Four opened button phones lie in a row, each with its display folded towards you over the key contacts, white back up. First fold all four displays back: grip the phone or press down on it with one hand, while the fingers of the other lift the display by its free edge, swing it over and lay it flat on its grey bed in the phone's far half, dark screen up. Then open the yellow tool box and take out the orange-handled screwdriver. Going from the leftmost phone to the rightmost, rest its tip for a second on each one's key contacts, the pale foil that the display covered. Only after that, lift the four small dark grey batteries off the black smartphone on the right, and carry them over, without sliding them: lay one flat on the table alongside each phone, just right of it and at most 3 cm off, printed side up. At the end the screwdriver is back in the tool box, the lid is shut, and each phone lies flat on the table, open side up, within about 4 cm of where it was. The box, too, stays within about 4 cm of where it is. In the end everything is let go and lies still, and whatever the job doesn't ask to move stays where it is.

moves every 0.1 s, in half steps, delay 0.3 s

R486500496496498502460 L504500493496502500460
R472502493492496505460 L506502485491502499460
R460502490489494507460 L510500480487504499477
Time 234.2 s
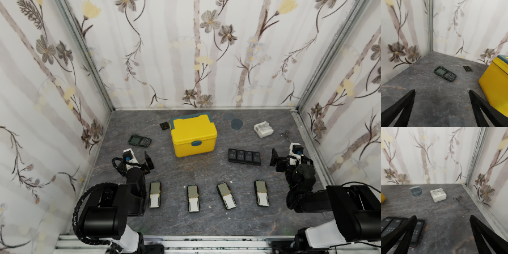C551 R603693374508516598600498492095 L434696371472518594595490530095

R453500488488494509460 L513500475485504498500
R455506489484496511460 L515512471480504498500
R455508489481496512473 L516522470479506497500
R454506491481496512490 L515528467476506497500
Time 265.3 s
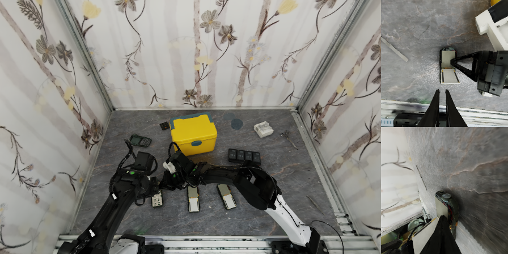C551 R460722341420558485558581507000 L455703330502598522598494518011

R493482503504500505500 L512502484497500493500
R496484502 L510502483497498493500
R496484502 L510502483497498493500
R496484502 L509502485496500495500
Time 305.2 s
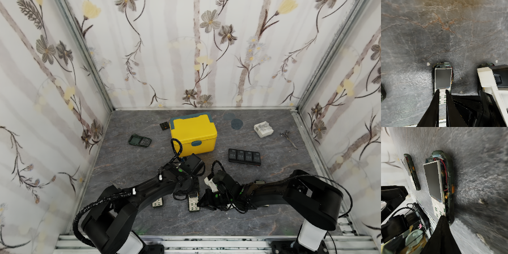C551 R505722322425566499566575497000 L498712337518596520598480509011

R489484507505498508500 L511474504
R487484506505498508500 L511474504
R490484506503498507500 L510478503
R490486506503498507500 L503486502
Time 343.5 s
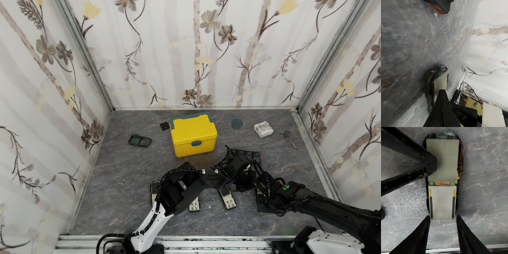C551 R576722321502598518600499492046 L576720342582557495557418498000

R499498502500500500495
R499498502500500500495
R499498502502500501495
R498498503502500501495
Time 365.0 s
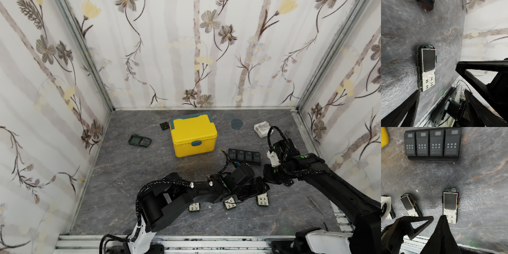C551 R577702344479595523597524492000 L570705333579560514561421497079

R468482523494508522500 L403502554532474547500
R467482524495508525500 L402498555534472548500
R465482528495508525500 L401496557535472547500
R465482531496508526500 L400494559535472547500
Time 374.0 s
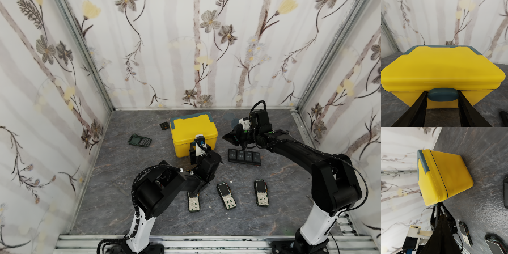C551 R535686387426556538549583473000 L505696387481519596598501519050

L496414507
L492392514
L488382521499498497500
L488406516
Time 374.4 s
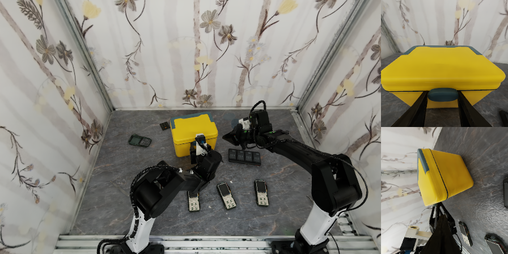C551 R535686387426556538549583473000 L505694388481520596598503519051

R493500503 L485412521
R487500506 L484416527
R486498508 L484426523497500498500
R474500512 L481418528
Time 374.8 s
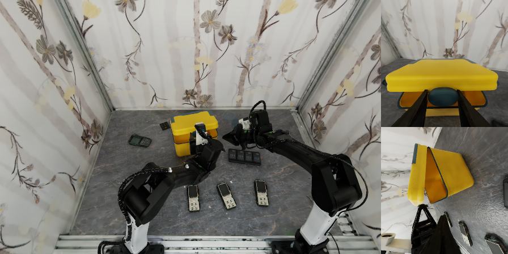C551 R535686387426556538549583473000 L505681391481520596598502519050

R464500521 L481416528
R453502528 L481416533
R448502532 L481420533501498498500
R447508534 L481436528
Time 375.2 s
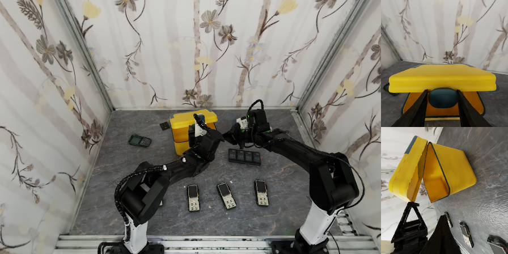C551 R532686388426555537549583474000 L504674397481523595598503519050

R448510536 L486448524
R453524532498506499500 L489464519499500497500
R459534529498506499500 L491472515
R479528520498506499500 L494478510
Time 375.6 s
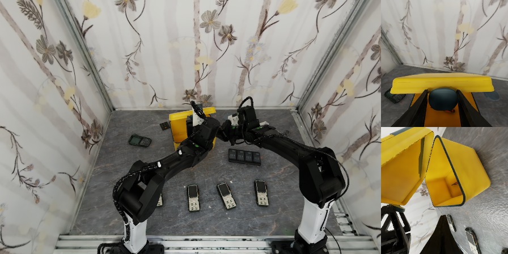C551 R522686392425555537549583475000 L502665402480523595598502520050

R487530518 L495480509
R492526516 L496482507
R492526516 L496484507
R493530512 L495484504
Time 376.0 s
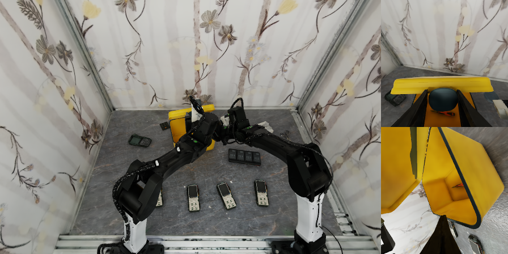C551 R515691395425556535550583473000 L501662404481524595598502519050

R498528508 L495484504
R500528504 L495486504
R503530502 L495486504
R505532499 L496486502
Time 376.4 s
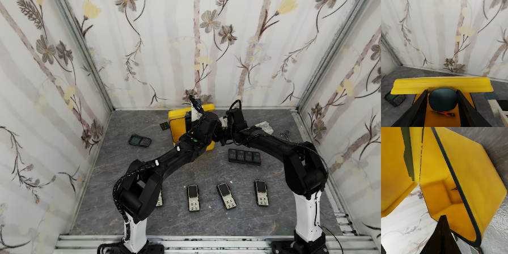C551 R514694397425556537549583474000 L501662405481524595598502519050

R508538495 L496488502
R510540494 L497490501
R510536494 L498490499
R509532496 L500492500
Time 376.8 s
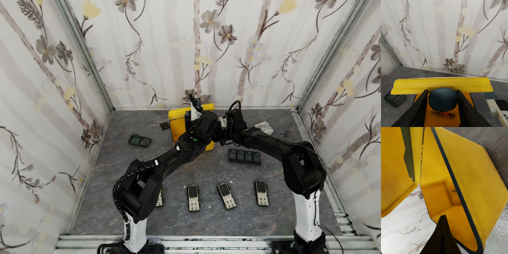C551 R514695398425554538548584475000 L501662405481525595598502519050

R510532494495504497500 L500492500
R510532494493504496500 L498492499
R510532494493504496500 L498494499
R510532494493502496500 L498494499
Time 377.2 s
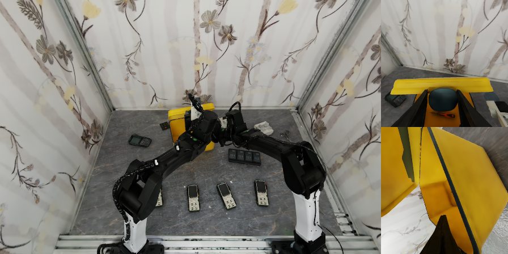C551 R514696398425553538548585476000 L500661406481525595598502519050

R510530494493502496500 L500494500
R510530492491502495500 L498494499
R510530492491502495500 L498494499
R510530492491502495500 L500494500
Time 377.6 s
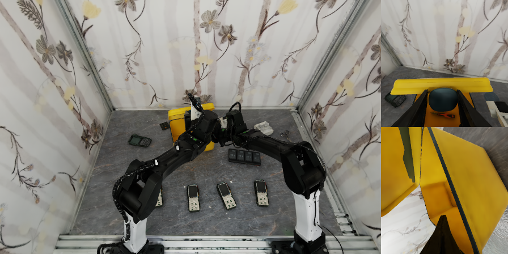C551 R514696398424553539547585477000 L500661406481525595598502519050

R510528492491502495500 L500494500
R510528492490502494500 L498494499
R508528491490502494500 L498494499
R508526491491500495500 L498496499
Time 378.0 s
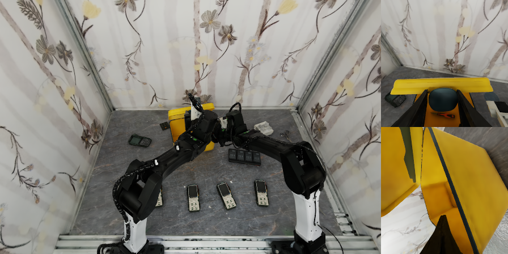C551 R514696398424551540546586477000 L500661406481525595598502519050

R508524491491500495500 L500496500
R507524492491500495500 L500496500
R506524490491500495500 L500496500
R504524489491500495500 L500496500
R506524490491500495500 L500496500
R506524490491500495500 L498496499
R506524490491500495500 L500496500
R505524491491500495500 L500496500
R505524491491500495500
R501516498491500495500 L499492506
R497508505491500495500 L496488514
R497508505491500495500 L491480530
R499506506496500495500 L490480543497500501500
R500502504 L488492563491502504500
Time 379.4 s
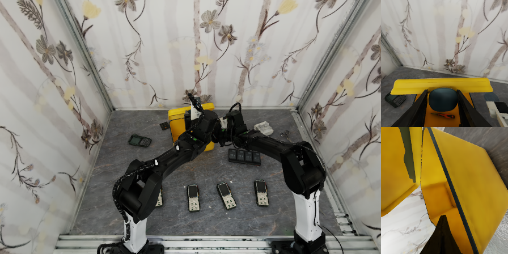C551 R514696398424552539547585477000 L500660406481524595598501520050

R499498506 L485514575484504507500
R499498506 L489550582475508511500
R498498508 L496580581467510516500
R499498506 L506594557466512517500
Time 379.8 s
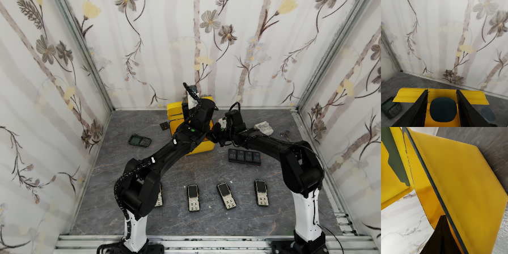C551 R514697398425555537548584473000 L497646413478515596597493523050

R498498503 L511596551466514517500
L513590545469514517500
L511582548471514513500
L508584537471512513500
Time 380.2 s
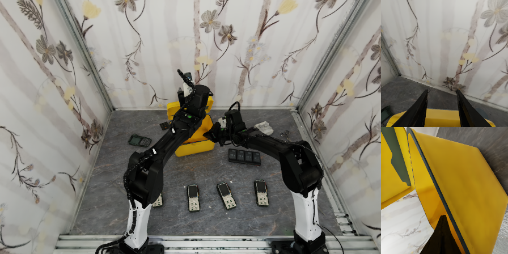C551 R514697399425555538548583473000 L494643424476516596596492525050

L508590533471512513500
L511590528471512513500
L514590527473512514500
L511590528473510514500
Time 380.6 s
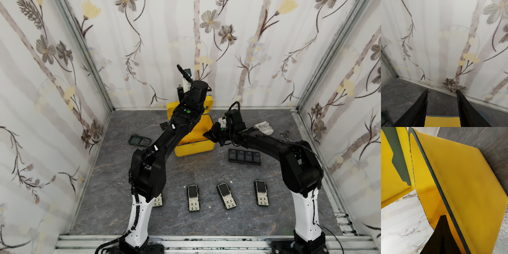C551 R514697399425555538548584474000 L493643430477517596597492524050

L512588523473510514500
L509588524474510512500
L509588524474510512500
L510588522474510512500
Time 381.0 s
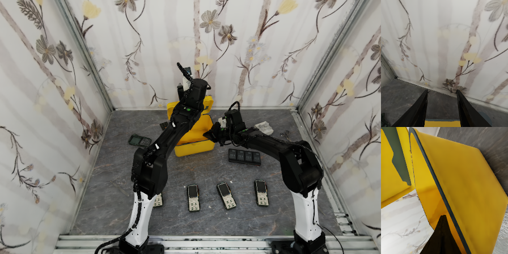C551 R514697399425555538549584474000 L493644433478518596597493524050

L510588518474510512500
L512590512474510512500
L513586510474510512500
L513586510474510512500
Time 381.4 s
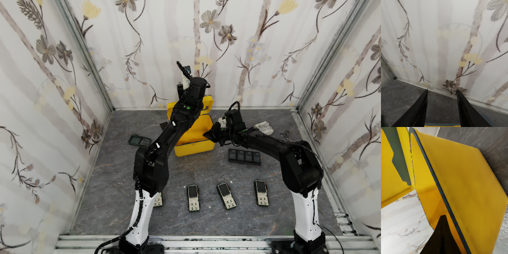C551 R514697399426555538549583474000 L493644435478518596597493524050

L513584510474510512500
L509578508477508512500
L507556504483506509500
L503528499491504504500
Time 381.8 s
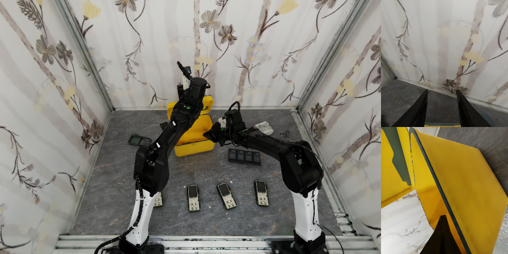C551 R514697399426555538549583474000 L493647436478520595597495523050

L499510497
L498504499
hold
hold
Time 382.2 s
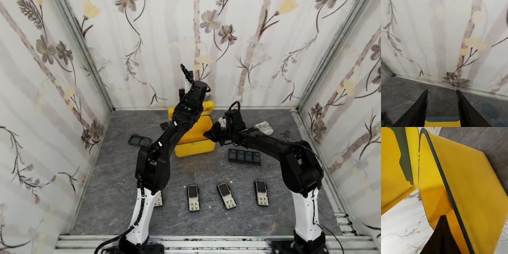C551 R514697399426555539549584475000 L494655437481528594598501519050

hold
L498496499
L498492499
L498490499
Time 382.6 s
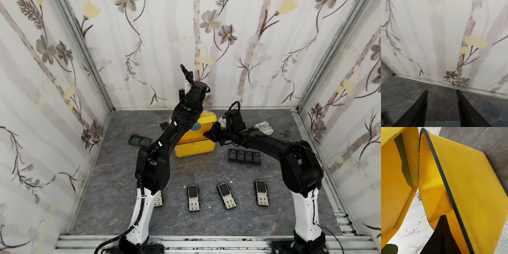C551 R514697399426555539549584475000 L494656437481529594598502519050

L498488499
L498488499
L503488479503498499523
L508486458501498498523
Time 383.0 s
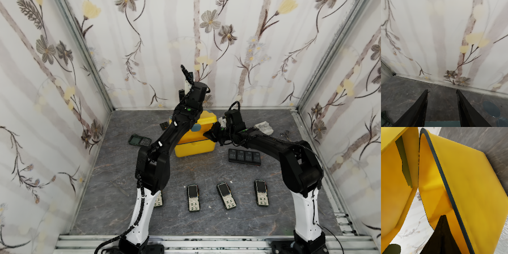C551 R514697399426555539549584475000 L494657437481529594598502519050

L516480430501498498513
L522452413508498495500
L530432404512500491500
L532428403515498490500
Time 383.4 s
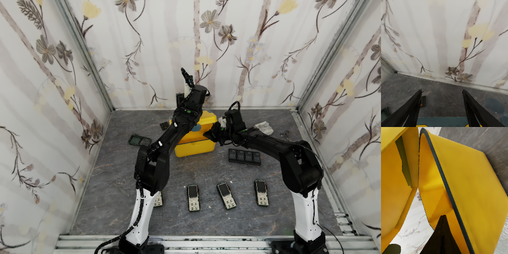C551 R514697399426555539549584475000 L493662434480533592598505519072

L526438406513496489500
L520454407510494492500
L513468431507494492500
L513470431507494492500
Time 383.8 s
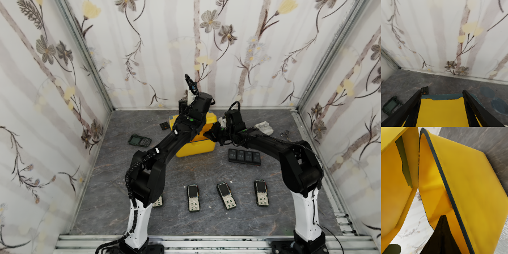C551 R514697399426555539549584475000 L497659420481533593598506518072

L513472424506494494500
L515474409503496495500
L515470425506496494500
L510480425503496495500
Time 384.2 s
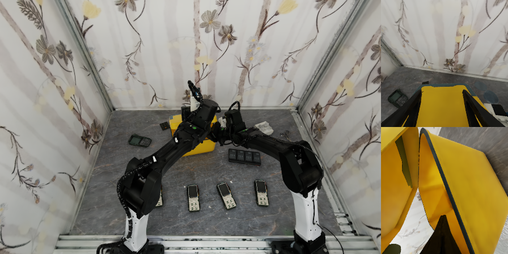C551 R514697399426555539549584475000 L500657409481532593598504518072

L507500422502494497500
L508518412499494497500
L509510431
L503518448502494497500
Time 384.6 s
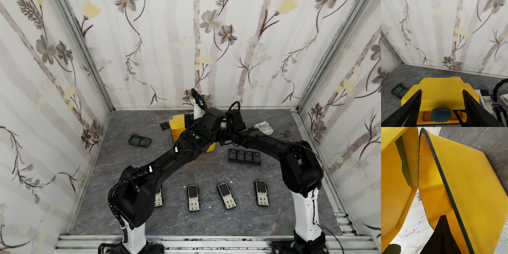C551 R514697399426555539549584474000 L504655397483531593598502518072

L495526465502492497500
L492534470502492497500
L498526476503494495500
L504514477506496494500
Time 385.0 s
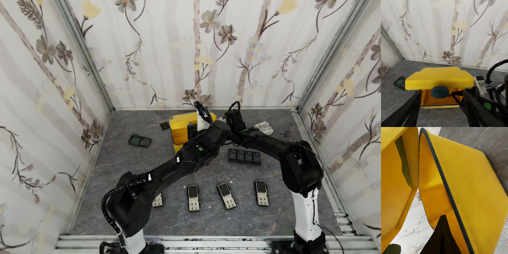C551 R514697399426555538549584474000 L506660387483533593598503517072

L506500482507498492500
L504498486507498492500
L503494488507496492500
L503496488506496494500
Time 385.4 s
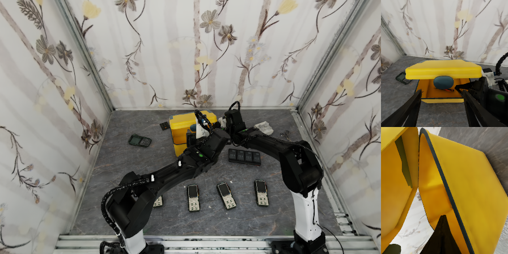C551 R514697399426555538549584474000 L505668384481535592598505519072

L504496486508498495500
L504500486505498496500
L503502488505498496500
L503492490505498496500
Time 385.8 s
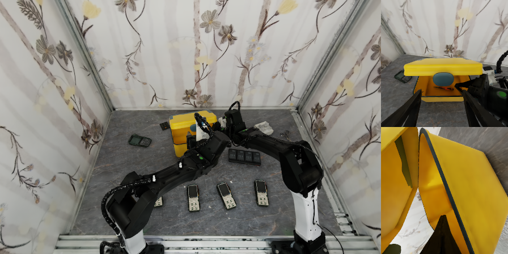C551 R514697399426555538548584474000 L505670384481534592598503519072

L503490490505498496500
L502488492504498498500
L502488492504496498500
L502488492
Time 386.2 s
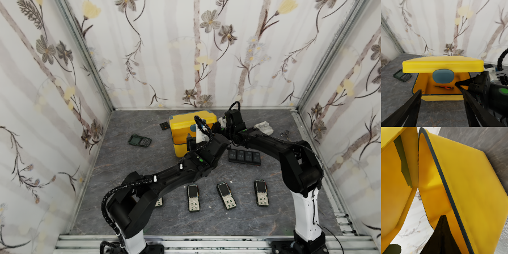C551 R514697399426555538548584474000 L505672383481534592598503519072

L502488492
L502490492
L499492495
L497492498
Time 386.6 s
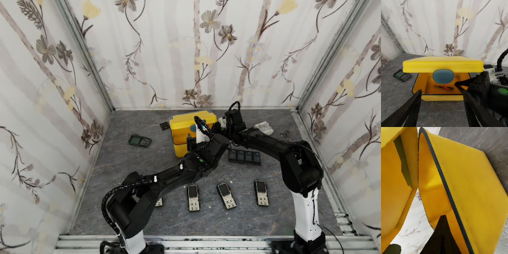C551 R514697399426555538548584474000 L506672383481534592598502519072

L498492499
L498494499
L500492500
L502492501
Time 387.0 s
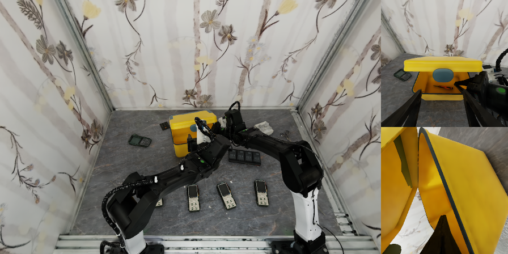C551 R514697399426555538548584474000 L506672382480533592598502521072

L502494501
L502496501
L502496501
hold
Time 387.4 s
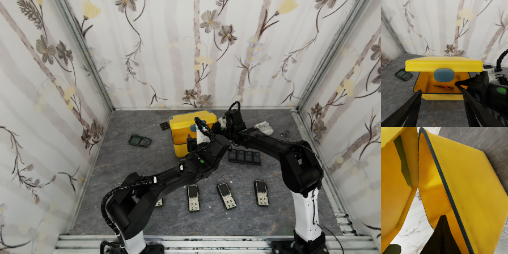C551 R514697399426555538548584474000 L505671382480533592598502521072

L503498511501502498492
L502502520500502500492
L498508534500502500495
L498514543
L497524540
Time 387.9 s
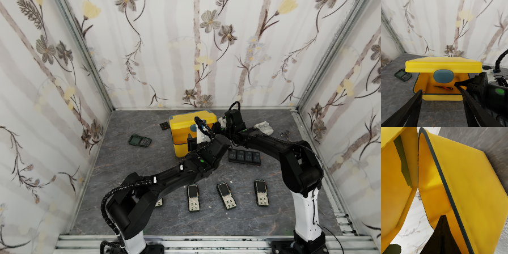C551 R514697399426555538548584474000 L506671382480533592598502521067

L500536539496504502500
L507540535495506504500
L507536535495506504500
L505532531495504504500
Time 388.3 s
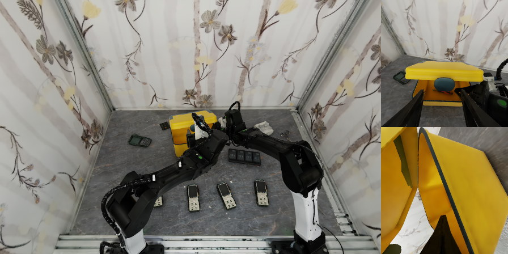C551 R514697399426555538548584474000 L504668386479531593598499522065

L506530529496504502500
L504530528496504502500
L504532528496504502500
L502534527495504504500
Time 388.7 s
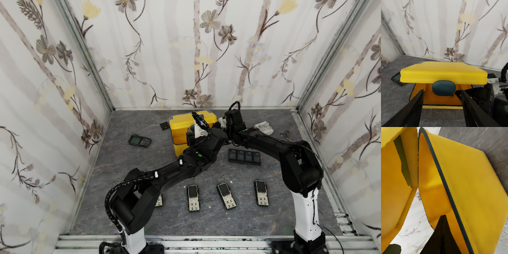C551 R514697399426555538548584474000 L504670389480531593598500522065

L505532526495504504500
L506530522496506502500
L506530517496504502500
L505530515496504502500
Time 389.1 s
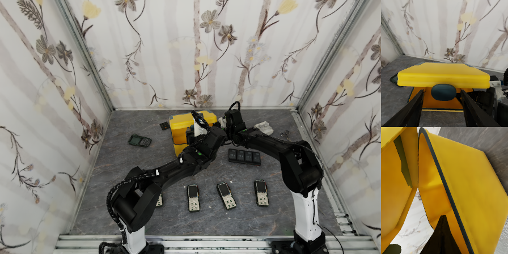C551 R514697399426555538548584474000 L504670391479531593598500522065

L505532515495504504500
L505532515495504504500
L504528512495504504500
L503518507
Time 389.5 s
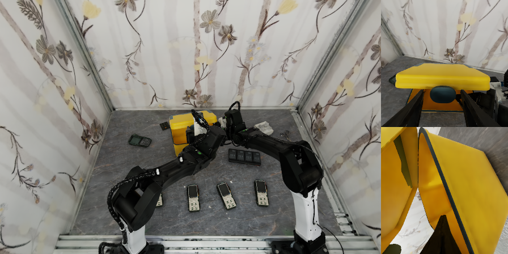C551 R514697399426555538548584474000 L504670392480531593598499521065

L502506501
hold
hold
L497504498
